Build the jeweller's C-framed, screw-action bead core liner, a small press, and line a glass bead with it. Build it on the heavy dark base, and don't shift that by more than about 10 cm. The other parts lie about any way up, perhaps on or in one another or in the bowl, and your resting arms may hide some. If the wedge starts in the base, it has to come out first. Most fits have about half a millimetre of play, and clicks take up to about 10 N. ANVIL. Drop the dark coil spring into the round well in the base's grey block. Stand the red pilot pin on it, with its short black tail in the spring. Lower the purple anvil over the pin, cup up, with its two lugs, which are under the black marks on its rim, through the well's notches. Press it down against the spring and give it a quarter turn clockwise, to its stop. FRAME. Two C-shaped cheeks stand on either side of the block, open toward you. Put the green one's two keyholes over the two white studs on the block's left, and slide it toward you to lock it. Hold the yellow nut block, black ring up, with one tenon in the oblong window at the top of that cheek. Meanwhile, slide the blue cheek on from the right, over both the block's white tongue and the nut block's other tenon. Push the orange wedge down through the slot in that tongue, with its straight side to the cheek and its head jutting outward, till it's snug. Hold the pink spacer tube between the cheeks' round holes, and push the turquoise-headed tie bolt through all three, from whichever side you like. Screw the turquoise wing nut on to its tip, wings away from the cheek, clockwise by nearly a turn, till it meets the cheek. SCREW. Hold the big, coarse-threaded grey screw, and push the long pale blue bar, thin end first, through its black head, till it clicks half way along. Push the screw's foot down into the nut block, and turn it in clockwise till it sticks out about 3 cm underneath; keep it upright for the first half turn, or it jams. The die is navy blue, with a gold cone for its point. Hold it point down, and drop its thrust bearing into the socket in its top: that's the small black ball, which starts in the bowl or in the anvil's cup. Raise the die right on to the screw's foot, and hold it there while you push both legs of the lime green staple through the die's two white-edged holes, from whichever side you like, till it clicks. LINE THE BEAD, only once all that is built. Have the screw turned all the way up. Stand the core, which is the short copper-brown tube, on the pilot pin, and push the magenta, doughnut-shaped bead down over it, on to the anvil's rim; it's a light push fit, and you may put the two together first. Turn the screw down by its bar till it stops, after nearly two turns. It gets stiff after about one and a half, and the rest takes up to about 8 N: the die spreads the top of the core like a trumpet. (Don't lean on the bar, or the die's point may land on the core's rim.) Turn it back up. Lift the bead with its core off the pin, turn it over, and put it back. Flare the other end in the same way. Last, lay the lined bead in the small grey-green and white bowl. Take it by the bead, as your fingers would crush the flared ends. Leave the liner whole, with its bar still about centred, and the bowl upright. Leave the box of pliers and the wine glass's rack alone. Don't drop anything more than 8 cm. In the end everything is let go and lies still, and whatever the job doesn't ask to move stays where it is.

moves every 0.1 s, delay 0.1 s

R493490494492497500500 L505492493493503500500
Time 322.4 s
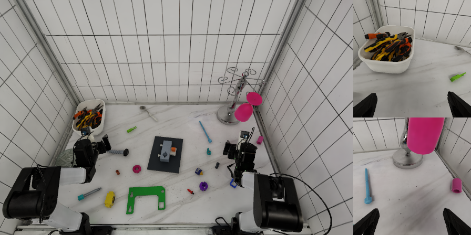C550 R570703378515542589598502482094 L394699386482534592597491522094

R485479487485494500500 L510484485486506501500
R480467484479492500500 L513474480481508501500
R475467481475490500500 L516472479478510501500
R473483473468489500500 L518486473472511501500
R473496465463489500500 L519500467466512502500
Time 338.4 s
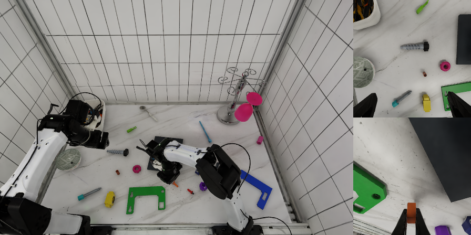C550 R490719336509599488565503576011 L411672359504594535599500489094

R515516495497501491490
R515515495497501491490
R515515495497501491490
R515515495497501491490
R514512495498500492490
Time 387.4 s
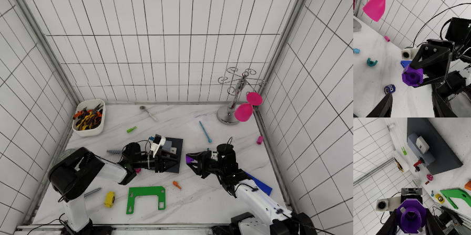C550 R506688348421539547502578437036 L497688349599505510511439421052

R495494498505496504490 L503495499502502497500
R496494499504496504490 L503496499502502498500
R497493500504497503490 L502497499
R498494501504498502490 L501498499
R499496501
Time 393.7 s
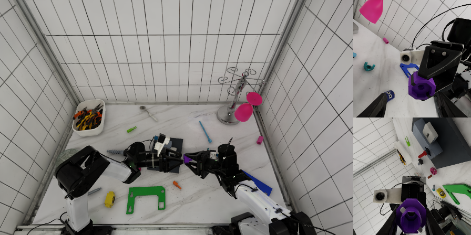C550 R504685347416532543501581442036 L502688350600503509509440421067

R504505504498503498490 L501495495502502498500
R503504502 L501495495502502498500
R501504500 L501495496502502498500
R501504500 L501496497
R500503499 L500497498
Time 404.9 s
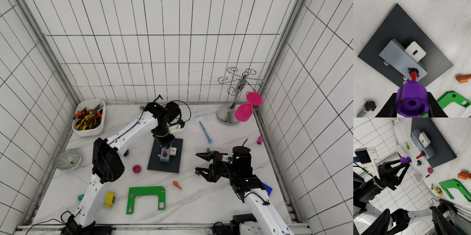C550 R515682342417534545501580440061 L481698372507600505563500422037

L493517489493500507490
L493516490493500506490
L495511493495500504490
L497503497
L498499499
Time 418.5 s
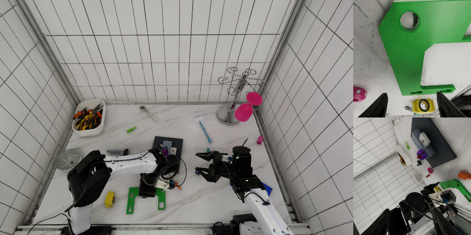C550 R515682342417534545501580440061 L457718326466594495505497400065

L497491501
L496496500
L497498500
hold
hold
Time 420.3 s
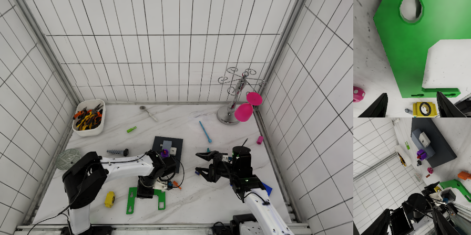C550 R515682342417534545500580440061 L455721326467594499505501400065

L496518502
L496517501
L496514500
L497512501
L496512500
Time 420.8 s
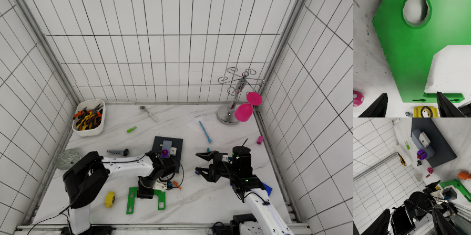C550 R515682342417534545500580440061 L455723327467595500505501400065

L496512500
L496511500
L497509500
L498505500
L500502500
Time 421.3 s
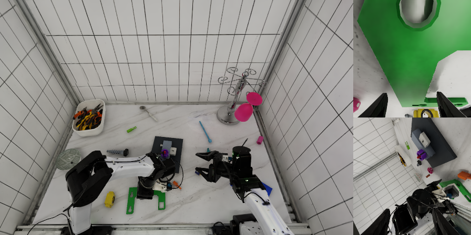C550 R515682342417534545500580440061 L454725327466594498506500400065

hold
hold
L500500500500500500460
L500500500500500500460
L500500500500500500460
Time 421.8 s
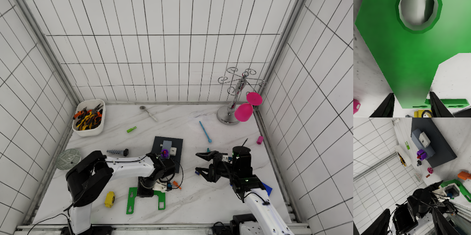C550 R515682342417534545500580440061 L454726327466594499505500400042

L499500499500500500463
L499500500500500500463
L499500500500500500463
L499480499
L499460499
L499461499
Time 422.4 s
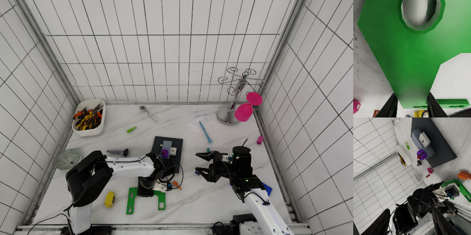C550 R515682342417534545500580440061 L453725327465594498505500400038

L501466501
L500478499
L499486498
L501488500
L502488501
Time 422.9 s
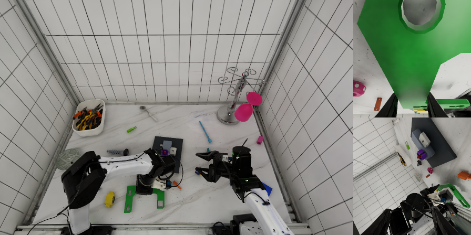C550 R515682342417534545500580440061 L453719326465593498505500400038

L503489501
L503491501
L502495500
hold
hold
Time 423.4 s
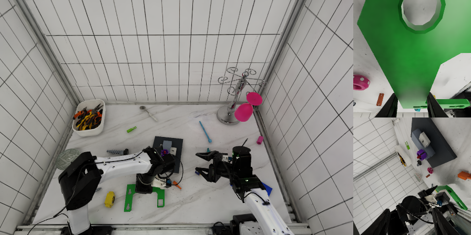C550 R515682342417534545500580440061 L453716327466594499505501400038

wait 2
L503495512500501492490
L505490523499502484490
L509484533499502476490
L513482538500503472490
L518483537500505471490
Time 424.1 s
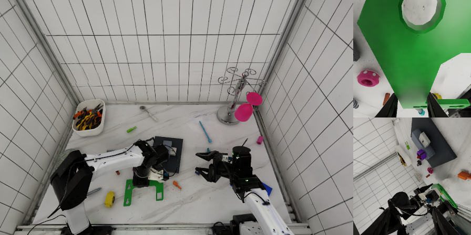C550 R515682342417534545500580440061 L452712334478597498507499400038

L521484537499507470490
L522485537499507469490
L523484537500507468490
L524485537501508468490
L525485538501508467490
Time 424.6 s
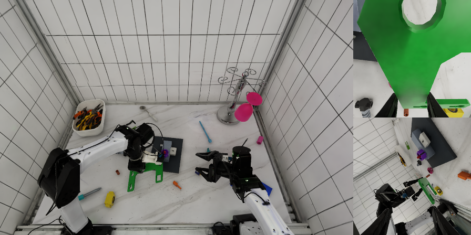C550 R515682342417534545500580440061 L454706347509600496505496400038

L525487539501508466490
L525491539501507466490
L525497538500508467490
L526499538500508467490
L526499540501507466490
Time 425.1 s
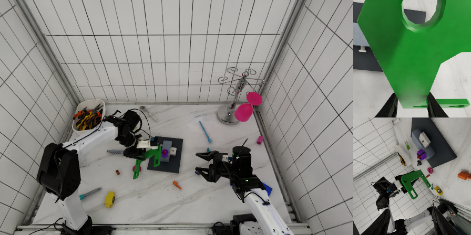C550 R515682342417534545500580440061 L458702361541591495500494400038

L525499540501507465490
L524500539501507465490
L523500540502507465490
L522500539502506464490
L520499536502506465490
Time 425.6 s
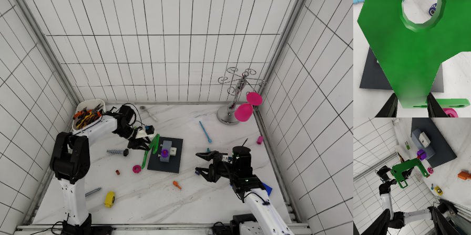C550 R515682342417534545500580440061 L462704375568572491494493400038

L517497527502505472490
L516495523502505474490
L514494520502504476490
L512496520502504477490
L509500517501503479490
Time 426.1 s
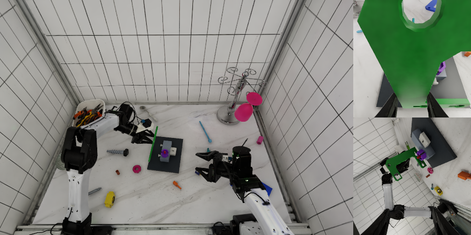C550 R515682342417534545500580440061 L466705385584553489490496401038

L507500513500502483490
L509499509501502485490
L510499508501502487490
L512500508501502488490
L513503508500502488490
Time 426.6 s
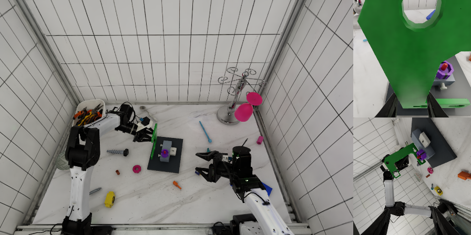C550 R515682342417534545500580440061 L468705389589544488488498401038

L513504506500501489490
L510503505499501490490
L508502503499501491490
L507503500498502492490
L507504500498502492490
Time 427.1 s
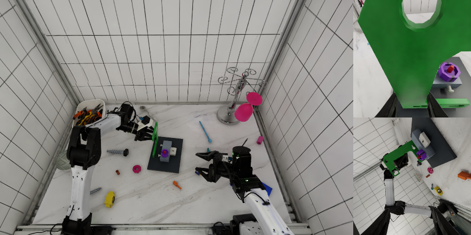C550 R515682342417534545500580440061 L469705391591540490489500401038

L507504500498502493490
L506504500498502493490
L505503500499502494490
L504499500500501495490
L503495501501501497490
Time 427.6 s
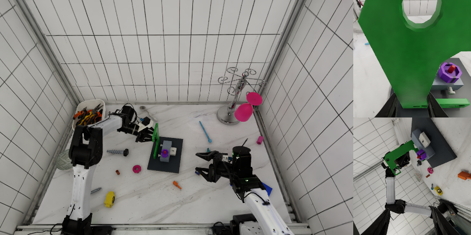C550 R515682342417534545500580440061 L470707391592536488488497401038

L502495501
L500497500
hold
hold
hold
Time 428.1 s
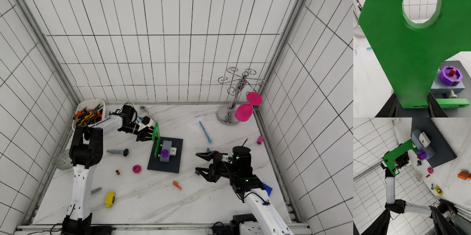C550 R515682342417534545500580440061 L471705391593534488487499401038

hold
hold
hold
hold
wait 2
L502503500
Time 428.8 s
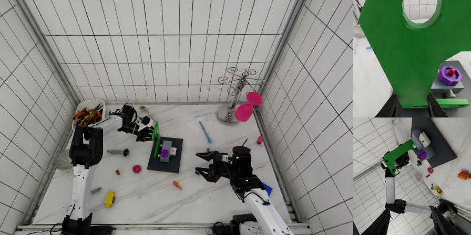C550 R515682342417534545500580440061 L471705391593534487487499401038

L507507501
L508509501
L507509500
L504510499
L501510499
L500510499
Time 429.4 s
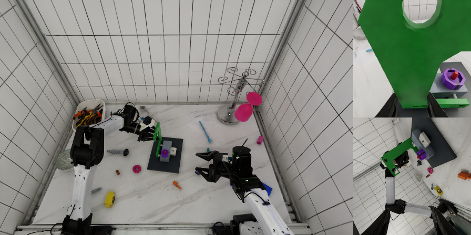C550 R515682342417534545500580440061 L473705391593534487486501401038

L500510499
L500510498
L500510498
L500508499
L500505500
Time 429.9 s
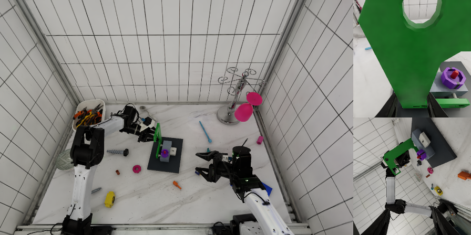C550 R515682342417534545500580440061 L473707391593534487487499401038

hold
hold
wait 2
L503499500
L506499499
L506499499
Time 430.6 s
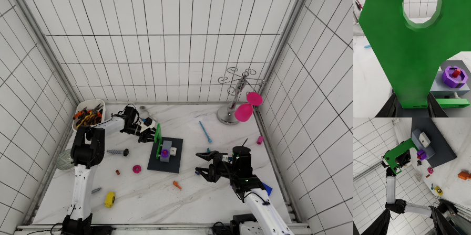C550 R515682342417534545500580440061 L473708391593534487487498401038

L507499499500499499490
L509499499
L500500500
hold
hold
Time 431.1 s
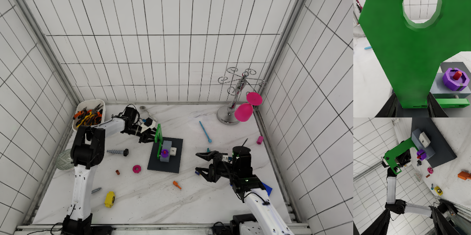C550 R515682342417534545500580440061 L474708391594533488488499401038

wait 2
L499495500500500500490
L500490500500501499490
L503489499500502498490
L506487497500502497490
L510486495500503495490
L513484493499504494490
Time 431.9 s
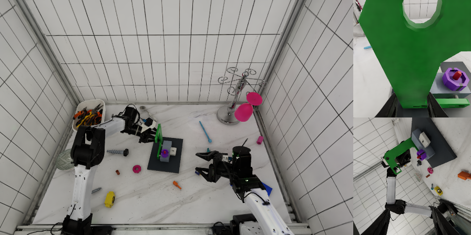C550 R515682342417534545500580440061 L474708391593534488487499401038

L512488492498504495490
L510492491496503496490
L508497492497502498490
L506503494498502500490
L503499498500501499490
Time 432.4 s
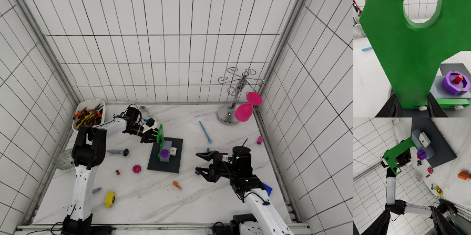C550 R515682342417534545500580440061 L476708390593534487486499401038

L503495501502501498490
L504489499501502496490
L506484497500502494490
L504487498500502496490
L502490499500501497490
L500492500
L499495501501500498490
L498497502501500499490
L496499503501499500490
L497500503
L498500502
L498500501
L498500501
L498500501
hold
L500500498499500500490
L501501494497500500490
L503502488494501499490
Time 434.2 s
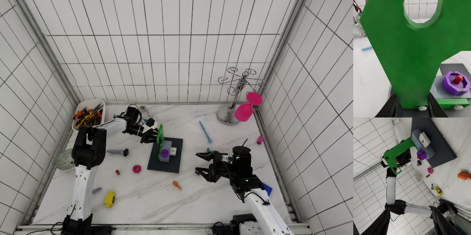C550 R515682342417534545500580440061 L476708390593534487486498401038

L503503483492501499490
L502503485492500500490
L503503482490501501490
L504504479488502501490
L504504477487502500490
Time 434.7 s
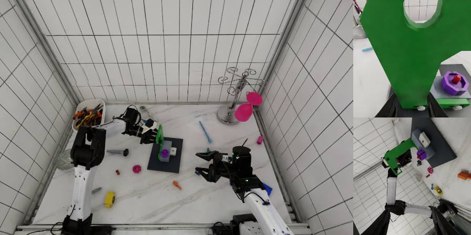C550 R515682342417534545500580440061 L476708389594532487487499401038

L505504475486502500490
L505505473485503500490
L506505472485503500490
L506505471484503500490
L506505470484503500490
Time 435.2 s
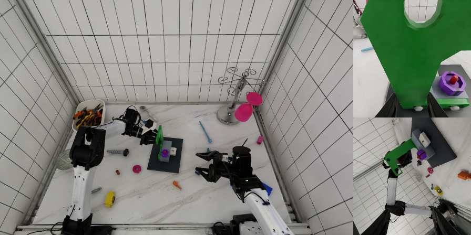C550 R515682342417534545500580440061 L475708388594531487487498401038

L506505473484503501490
L507505474484503501490
L507505475484503501490
L507505475484503501490
L507505475484503501490
L507505475484503501490
L506505476484503501490
L506505476484503501490
L506505476484503501490
L506505476484503501490
R508504499501494495500 L502502489492502501490
R517509498502487490500 L497499502500500501490
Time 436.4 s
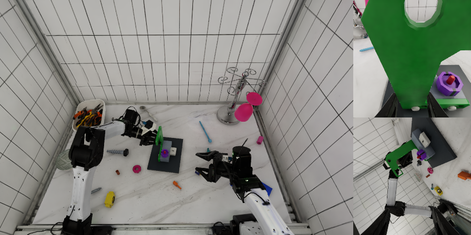C550 R516682342417534545501580441061 L475708387594531487487498401038

R523510496503480487500 L498500502500500500518
R522511491503474486500 L498500501500500500518
R519512482504471486500 L488496502500500500517
R518511477504469487500 L477492506
R518510475504469488500 L469488508
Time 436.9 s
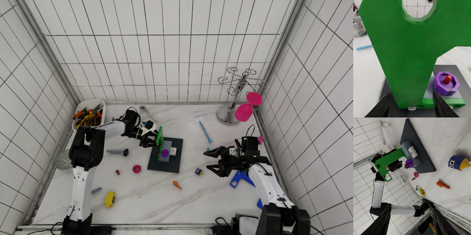C550 R527687346418549530527579444061 L475708385594532486487495401054

R519509476503470488500 L463484512504500499500
R521510476502471487500 L471489509503500498500
R522509477501471486500 L484493504502501498500
R523510478500471486500 L494497500501502498500
R524510479500472486500 L497496502502501497500
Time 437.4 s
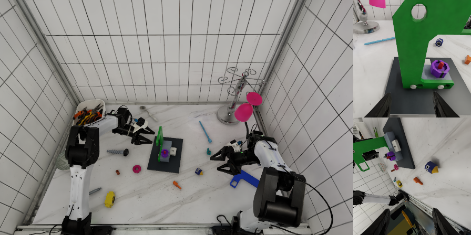C550 R537692344423563508556574463061 L465706388593533487488494401055

R526510479499473486500 L498495505504501497500
R527510480498473486500 L498494506504500497500
R527510481497473486500 L499494505503500497500
R527510482497474486500 L500496504502500498500
R528509482497474486500 L500497503
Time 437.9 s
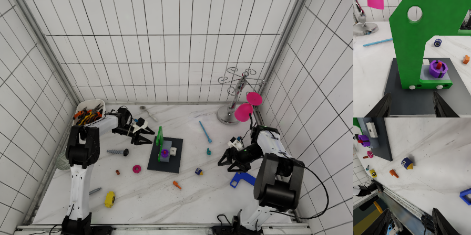C550 R548697343438578491578561488061 L465705388594532486486496401055

R529509482497475486500
R529509483496475486500
R529509483496475486500
R530509484496475485500
R530509484496475485500
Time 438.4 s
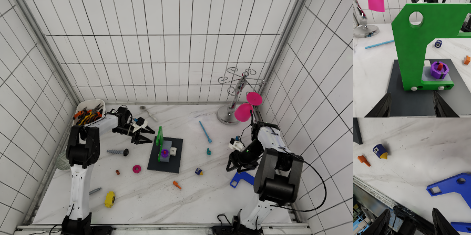C550 R559702341459589479589544514061 L465704388594531486486498401055

R531509487496474485500
R531510489497474485500
R531511490497474485500
R531511490498475485500
R530512488497475485500
